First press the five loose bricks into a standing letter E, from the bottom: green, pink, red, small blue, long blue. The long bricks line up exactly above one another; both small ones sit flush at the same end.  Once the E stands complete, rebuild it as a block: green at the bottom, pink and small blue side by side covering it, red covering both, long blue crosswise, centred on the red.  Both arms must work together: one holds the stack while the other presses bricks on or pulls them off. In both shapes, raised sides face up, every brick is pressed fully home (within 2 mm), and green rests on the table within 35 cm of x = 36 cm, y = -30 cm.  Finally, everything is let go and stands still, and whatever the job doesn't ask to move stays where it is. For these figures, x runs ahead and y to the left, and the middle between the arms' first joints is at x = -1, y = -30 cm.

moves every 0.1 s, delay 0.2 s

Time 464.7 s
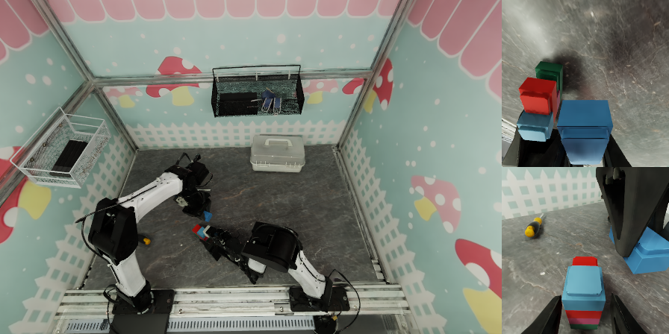C552 R451710330419522554555500583047 L453703348521597489539502592031

R500513499500501499500 L504536524504490499490
R499507499 L502525516505494498490
R498500499 L499519510504496499490
R498498499 L499514508503497499490
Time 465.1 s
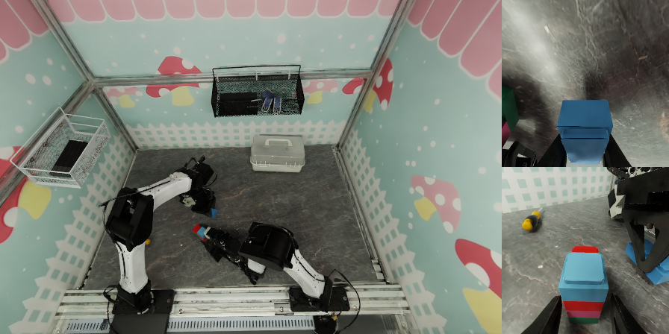C552 R452714330419524554555499583047 L455717357522597493526501596031

R499499499 L498511507
L497508505
L497505504
L496504502
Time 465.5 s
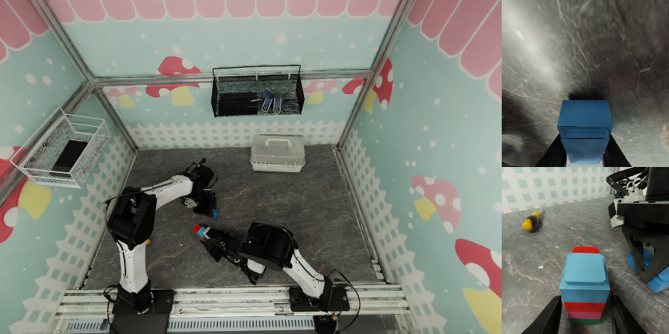C552 R451714330419523554555499583047 L455720358523597495526499597031

L496503502
L495503501
L495503501
L496503500
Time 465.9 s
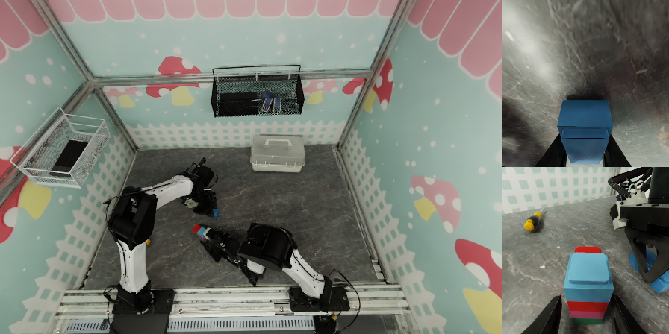C552 R451714329419523554555499583047 L455720358524597496525498597031

L498503500
hold
hold
hold
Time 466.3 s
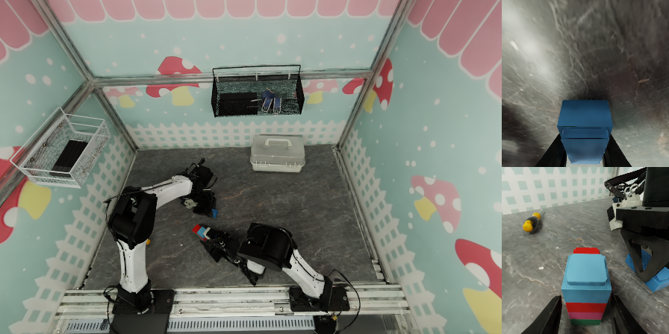C552 R451714330419522554556499583047 L455721359524597496524499597031

hold
R500500500500500500460 L500500500500500500518
R500500500500500500460 L500500500500500500518
R499500500500500500470 L500500500500500500517
R499500500500500500470
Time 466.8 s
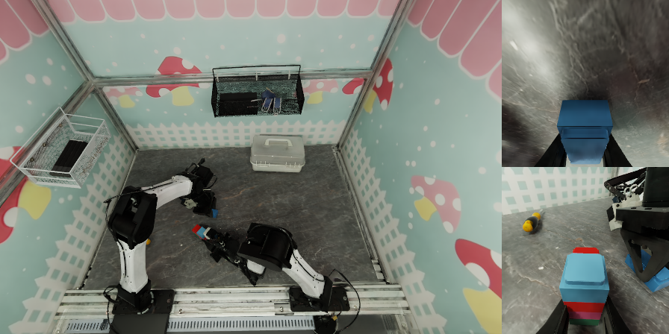C552 R451714330419522554556499583031 L455721359524597496524499597039

R500500500500500500470
hold
L500491500
L500483500
L500461498500501500500
L500438498
